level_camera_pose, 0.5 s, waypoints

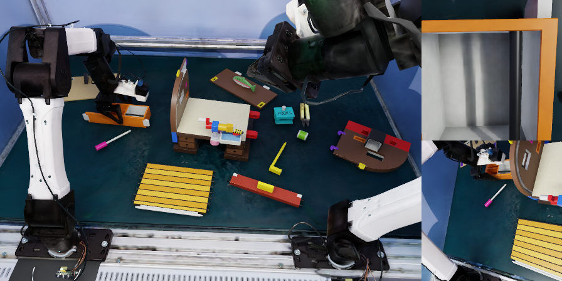R 72 292 417, -58 57 58, 75 65 11, 0. L -268 654 721, 25 97 -4, -16 0 -99, 78. Camera 686, 0 74 68, 100 0 0
R518573354442557558575565511000 L433663430525597496484500401078

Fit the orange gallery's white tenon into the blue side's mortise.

L433664430526597497486500401078
